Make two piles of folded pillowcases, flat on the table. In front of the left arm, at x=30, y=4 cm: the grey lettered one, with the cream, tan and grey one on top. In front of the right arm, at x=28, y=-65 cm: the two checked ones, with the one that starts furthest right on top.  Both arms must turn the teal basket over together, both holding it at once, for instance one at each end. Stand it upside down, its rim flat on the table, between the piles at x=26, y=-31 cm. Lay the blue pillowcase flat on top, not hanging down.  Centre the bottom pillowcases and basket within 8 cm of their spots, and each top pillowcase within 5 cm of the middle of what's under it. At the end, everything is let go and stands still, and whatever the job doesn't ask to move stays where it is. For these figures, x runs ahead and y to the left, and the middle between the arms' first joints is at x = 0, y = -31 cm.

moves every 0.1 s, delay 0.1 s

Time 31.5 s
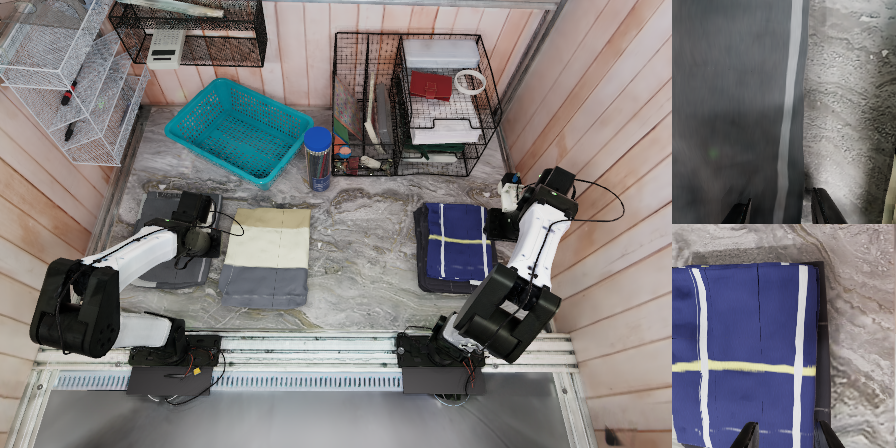C562 R592706353497594533600505492032 L419737358497594534600504498031

L497500499
L499487498
L500473498
L513464489500500496516
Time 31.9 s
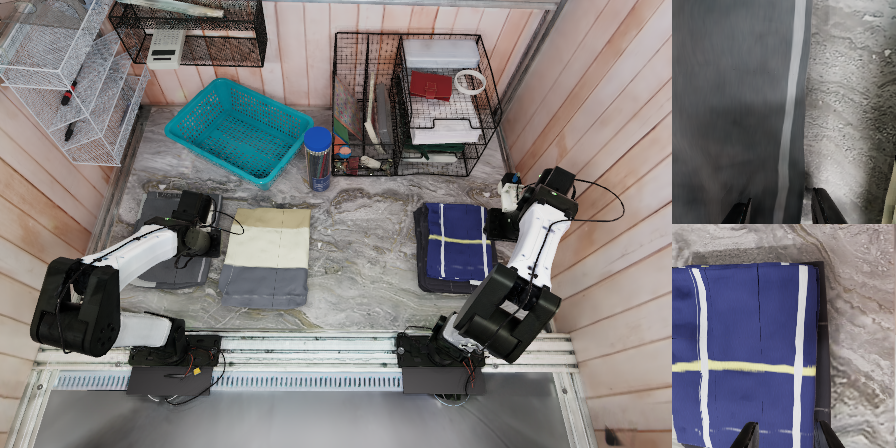C562 R592706353497594533600505492032 L418736357496595532600504499031

L526458483502500491516
L534461477503500487521
L536468475501499486513
L525479483500498489507
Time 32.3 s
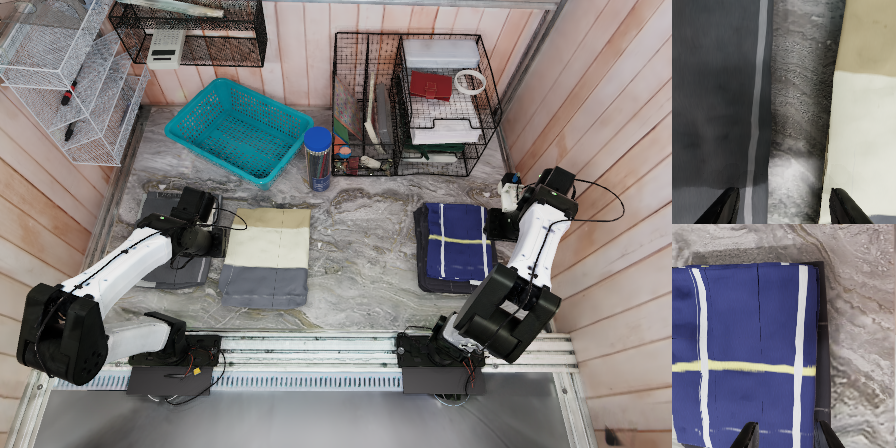C562 R592706353497594533600505492032 L426725351504595532600496498059

L515487492500498493500
L507491499501498495500
L505491503503499496500
L505490505503500497500
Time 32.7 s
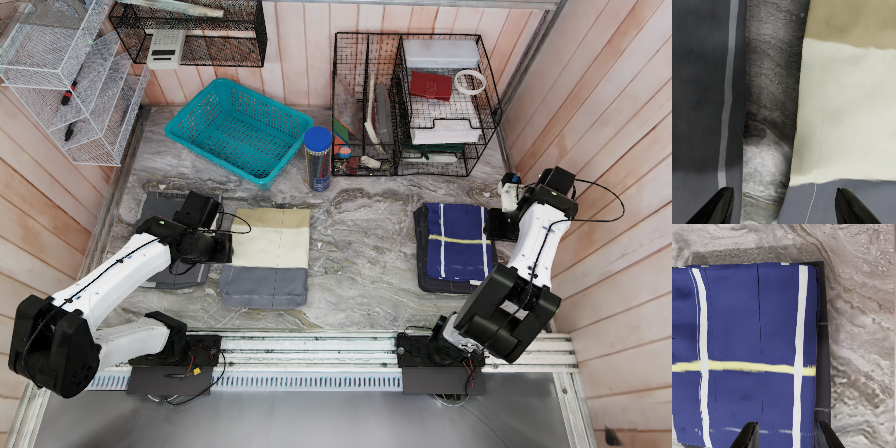C562 R592706353497594533600505492032 L429724347507595529600493501059

L505490506504501497500
L505490506504501497500
L503493504503501498500
L502496503
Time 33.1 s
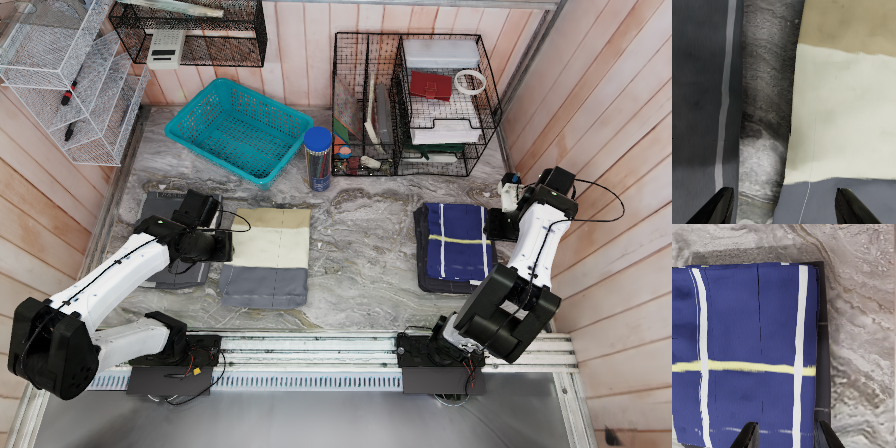C562 R592706353497594533600505492032 L430722348509595531600491501059

L501498503
L501499502
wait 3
L508518505501505500500
L517537509501509500500
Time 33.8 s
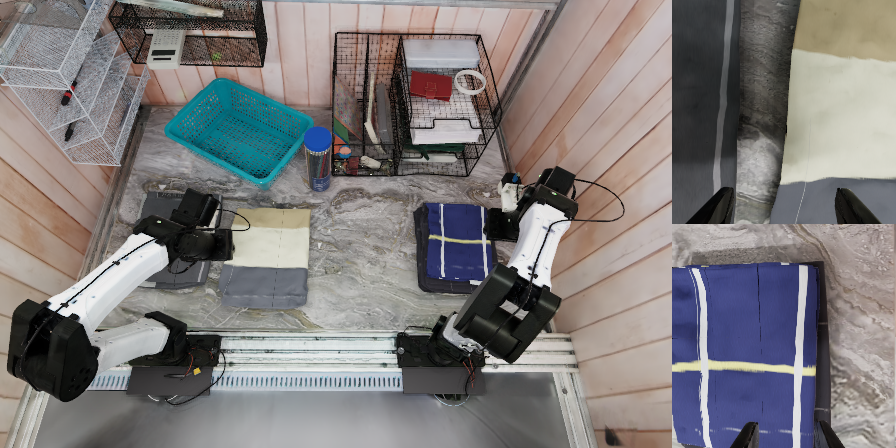C562 R592706353497594533600505492032 L430721349510594532599490500059

L515544506500509500500
L509542502499506501500
L504527504502503499500
L503521504503502499500
